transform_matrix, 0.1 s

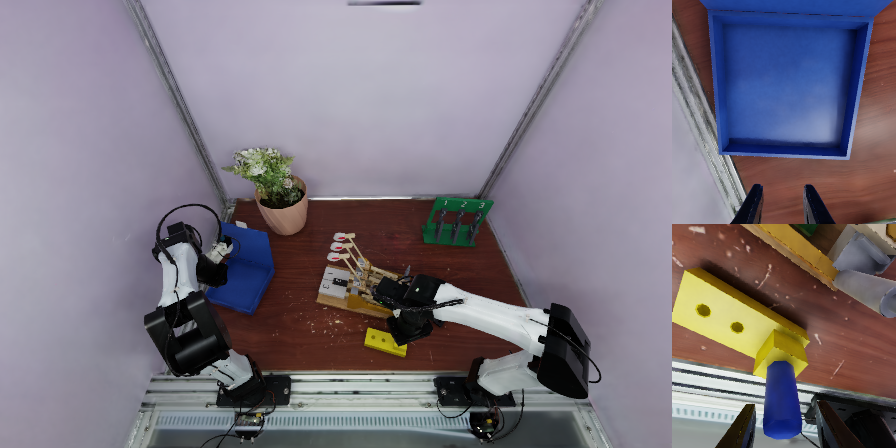R 118 -116 101, -4 -4 -100, 31 -95 3, 40. L 276 437 142, 19 -6 -98, -30 -96 0, 24. Camera -123 67 884, 64 1 -77, 0 -100 -1
right matrix: 0.951 0.307 -0.042 0.118 0.305 -0.951 -0.043 -0.116 -0.053 0.028 -0.998 0.101; gripper: 0.040
left matrix: 0.936 -0.296 0.190 0.276 -0.290 -0.955 -0.057 0.437 0.199 -0.002 -0.980 0.142; gripper: 0.024

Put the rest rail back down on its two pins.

right matrix: 0.995 0.095 -0.030 0.145 0.095 -0.995 -0.024 -0.153 -0.032 0.021 -0.999 0.141
left matrix: 0.936 -0.296 0.189 0.276 -0.290 -0.955 -0.058 0.437 0.198 -0.001 -0.980 0.142
